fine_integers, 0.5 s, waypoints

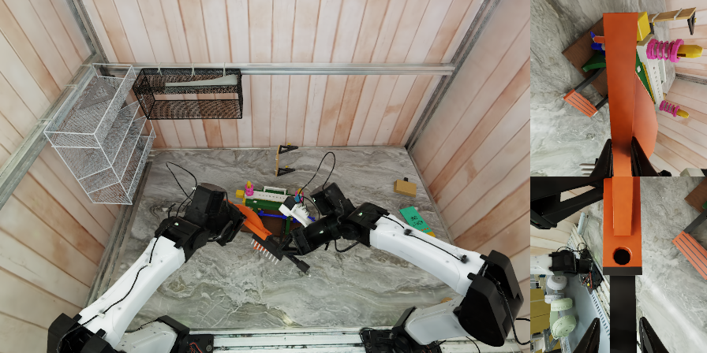R 201 10 186, -9 78 -62, 53 -49 -69, 36. L 284 125 194, 51 -49 -71, 52 -48 71, 16. Camera -123 71 887, 63 -2 -78, -2 -100 0
20061,991,18567,-21479,-6679,-1997,3573,28390,12530,19395,21890,9608,3818,1607

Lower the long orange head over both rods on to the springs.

16523,-2776,18265,-21569,-6691,-1715,3606,28390,12530,19395,21890,9608,3818,0
